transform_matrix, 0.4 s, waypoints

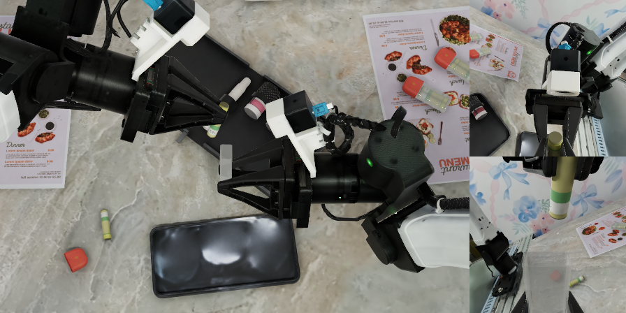R 235 -2 178, 0 100 -1, 90 -1 -44, 25. L 284 16 257, -15 -93 -33, -88 -3 48, 9. Camera 3 -4 850, 36 0 -93, 0 -100 0
right matrix: 0.443 0.897 0.001 0.235 0.008 -0.005 1.000 -0.002 0.897 -0.443 -0.010 0.178; gripper: 0.025
left matrix: 0.459 -0.876 -0.150 0.284 -0.365 -0.031 -0.931 0.016 0.810 0.481 -0.334 0.257; gripper: 0.009

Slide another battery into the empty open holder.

right gripper: 0.000
left matrix: 0.416 -0.898 -0.139 0.277 -0.322 -0.002 -0.947 0.006 0.850 0.439 -0.290 0.260; gripper: 0.000
